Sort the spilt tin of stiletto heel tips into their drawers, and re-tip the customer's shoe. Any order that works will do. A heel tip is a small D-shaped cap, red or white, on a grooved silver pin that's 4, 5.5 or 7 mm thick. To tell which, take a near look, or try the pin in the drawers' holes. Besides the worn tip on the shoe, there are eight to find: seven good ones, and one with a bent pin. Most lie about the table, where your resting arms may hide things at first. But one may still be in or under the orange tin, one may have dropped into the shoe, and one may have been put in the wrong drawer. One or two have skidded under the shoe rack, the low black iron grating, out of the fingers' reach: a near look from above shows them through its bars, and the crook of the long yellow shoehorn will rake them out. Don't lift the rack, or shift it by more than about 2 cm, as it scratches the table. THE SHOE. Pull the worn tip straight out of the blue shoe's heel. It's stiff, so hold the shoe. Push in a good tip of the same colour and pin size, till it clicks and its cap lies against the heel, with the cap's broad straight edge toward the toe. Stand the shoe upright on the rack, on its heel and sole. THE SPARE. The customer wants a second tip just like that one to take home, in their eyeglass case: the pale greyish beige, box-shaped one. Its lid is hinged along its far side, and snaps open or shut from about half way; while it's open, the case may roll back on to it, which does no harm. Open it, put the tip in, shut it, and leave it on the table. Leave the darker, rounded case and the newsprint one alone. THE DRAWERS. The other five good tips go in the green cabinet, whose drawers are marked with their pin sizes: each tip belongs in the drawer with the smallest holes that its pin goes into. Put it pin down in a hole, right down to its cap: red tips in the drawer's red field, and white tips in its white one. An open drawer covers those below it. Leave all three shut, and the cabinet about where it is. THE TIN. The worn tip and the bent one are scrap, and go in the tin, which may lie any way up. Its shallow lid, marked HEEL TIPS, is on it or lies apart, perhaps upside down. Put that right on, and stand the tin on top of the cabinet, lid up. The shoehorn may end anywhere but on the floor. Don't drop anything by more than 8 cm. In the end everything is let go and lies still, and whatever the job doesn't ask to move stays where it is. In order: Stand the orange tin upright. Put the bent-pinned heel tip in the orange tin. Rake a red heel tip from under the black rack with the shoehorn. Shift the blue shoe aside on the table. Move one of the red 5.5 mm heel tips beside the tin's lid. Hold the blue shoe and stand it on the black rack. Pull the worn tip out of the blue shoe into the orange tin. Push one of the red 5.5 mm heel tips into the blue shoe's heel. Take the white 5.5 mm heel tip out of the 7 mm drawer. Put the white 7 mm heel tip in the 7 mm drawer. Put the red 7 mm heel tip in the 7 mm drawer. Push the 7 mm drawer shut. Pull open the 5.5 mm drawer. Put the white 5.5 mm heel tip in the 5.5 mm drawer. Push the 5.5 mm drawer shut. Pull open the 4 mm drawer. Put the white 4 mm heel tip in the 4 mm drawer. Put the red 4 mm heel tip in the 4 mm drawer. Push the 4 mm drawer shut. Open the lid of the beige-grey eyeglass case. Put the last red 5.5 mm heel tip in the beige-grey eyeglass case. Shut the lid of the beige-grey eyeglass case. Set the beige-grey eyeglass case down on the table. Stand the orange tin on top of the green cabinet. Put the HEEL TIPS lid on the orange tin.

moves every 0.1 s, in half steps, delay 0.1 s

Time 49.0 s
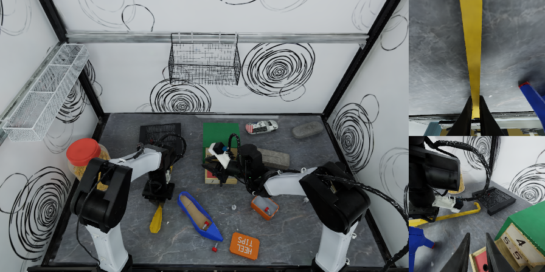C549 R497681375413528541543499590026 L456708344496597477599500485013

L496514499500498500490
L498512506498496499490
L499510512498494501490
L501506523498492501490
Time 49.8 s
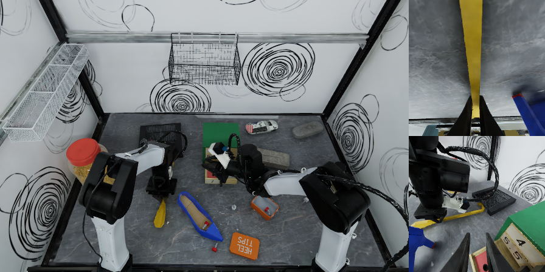C549 R497681375413528541543499590026 L458710350498597477599500489013

L507498527495482503490
L512498537496480501490
L516498538495478503490
L515498540495480503490
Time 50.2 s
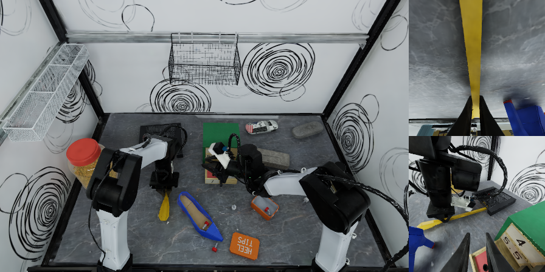C549 R497681375413528541543499590026 L461710358500597477600500497013

L515498540495482503490
L508500538496484501490
L501500538496486501490
L495502538495490503490
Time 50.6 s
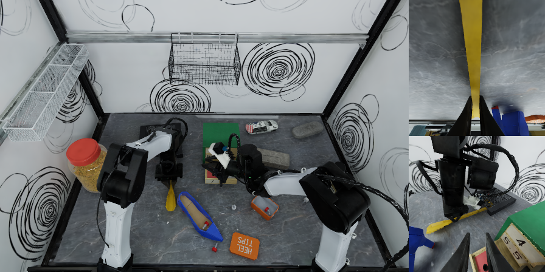C549 R497681375413528541543499590026 L465710365501597477600500504013

L490502541495494503490
L486502540495496503490
L485502535495496503490
L484502533
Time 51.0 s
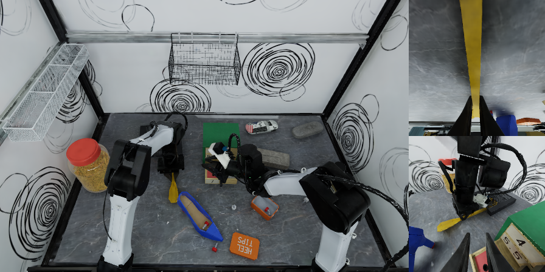C549 R497681375413528541543499590026 L466710374502597477600500508013

L484502533
L485502531497498503490
L485502531
L484504527
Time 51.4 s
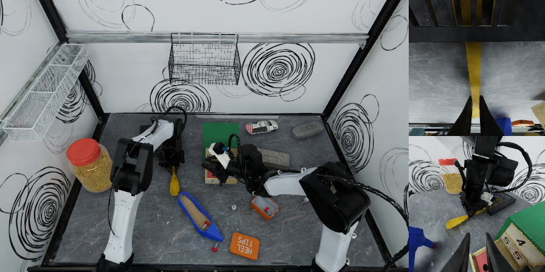C549 R497681375413528541543499590026 L466711381503598478600499510013

L484504527497500503490
L484506520498500501490
L485506516499502502490
L468506509
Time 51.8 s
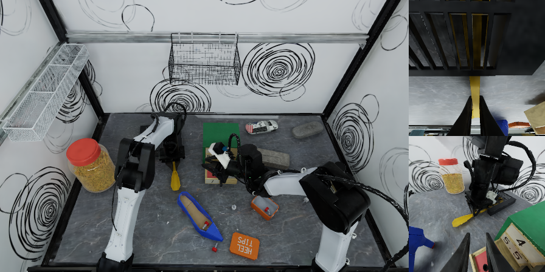C549 R497681375413528541543499590026 L466711386503598479599499511013

L453506503501506502490
L438506497499506502490
L431504492
L433494493
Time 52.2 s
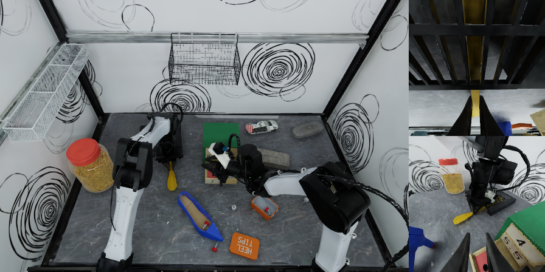C549 R497681375413528541543499590026 L461713387503598478599499511013

L438486492
L447484495504502501490
L457484498
L473484492
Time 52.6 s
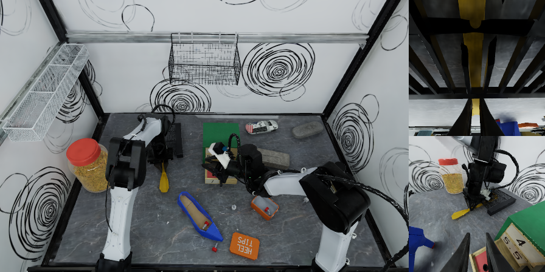C549 R497681375413528541543499590026 L454714386504597477599499511013

L484484485506502502490
L490484478505502504490
L492482477
L492482477506504502490
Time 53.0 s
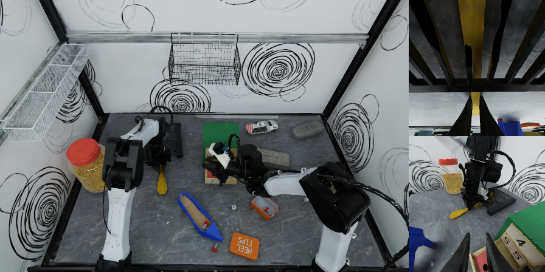C549 R497681375413528541543499590026 L452714383504597477599499511013

L492482477506504502490
L490482470506506502490
L491484466506508502490
L491482460506510502490
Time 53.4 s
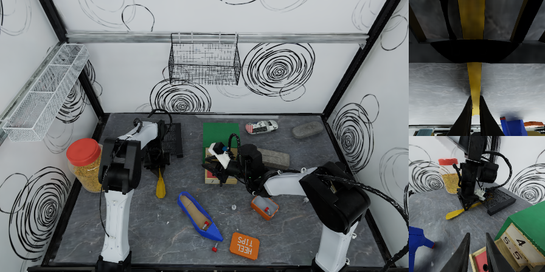C549 R497681375413528541543499590026 L451713378504597476599499511013

L492482456508512502490
L491484454508514500490
L491484454508514500490
L488484455508514500490
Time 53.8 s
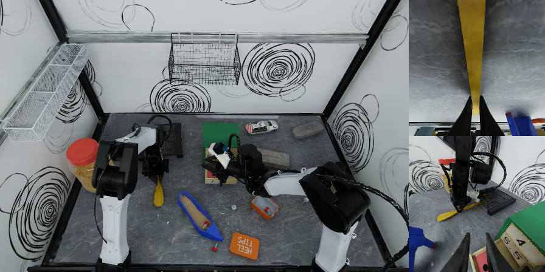C549 R497681375413528541543499590026 L451713370503597475600499508013

L488486455508516500490
L482486453508520502490
L479486452508522502490
L473488450510524503490
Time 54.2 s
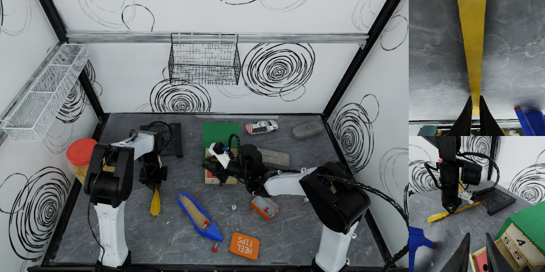C549 R497681375413528541543499590026 L450712361502597474600498503013

L469490449508526500490
L470490447508522500490
L472492448508520502490
L478492441508514502490
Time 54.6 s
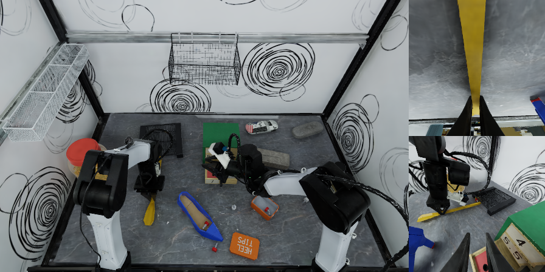C549 R497681375413528541543499590026 L447711351500597474600498493013

L484494441508510502490
L489494438506508502490
L491494439506508502490
L492496441506508502490
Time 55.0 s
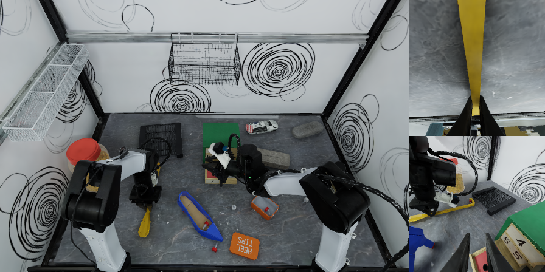C549 R497681375413528541543499590026 L445711339499597474599498490013

L494496444506508502490
L491496454503506503490
L492498458501506502490
L491484474499502504490
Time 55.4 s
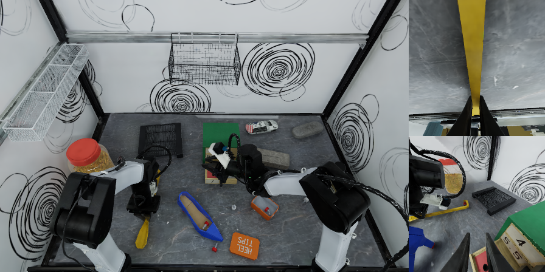C549 R497681375413528541543499590026 L445710332499597475599498487013

L491472483497498503490
L507460490499496504490
L522450496501492502490
L547456497504494501490
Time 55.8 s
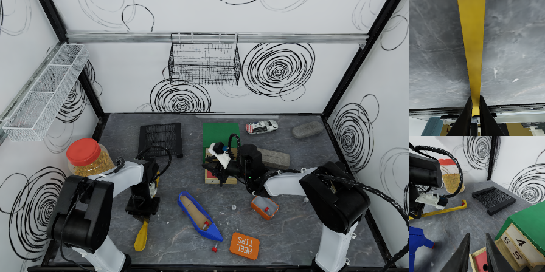C549 R497681375413528541543499590026 L446706330497596473599499488013

L560466495506494502490
L559476490504500501490
L548482491504504499490
L526486497
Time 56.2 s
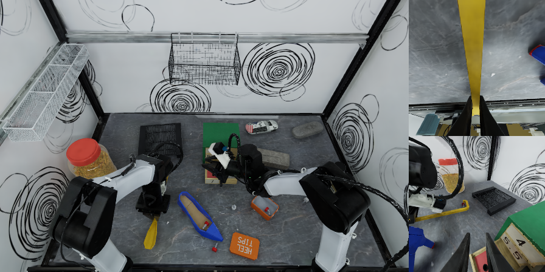C549 R497681375413528541543499590026 L455703330496597476599500485013

L509490498
L499492498
L497494497
L498494499
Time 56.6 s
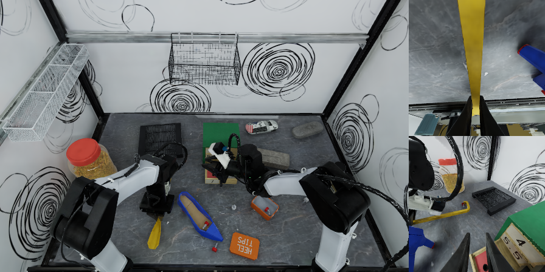C549 R497681375413528541543499590026 L457702330496597476599500485013

L498494499
L498494499
L498494499
L498494499
hold
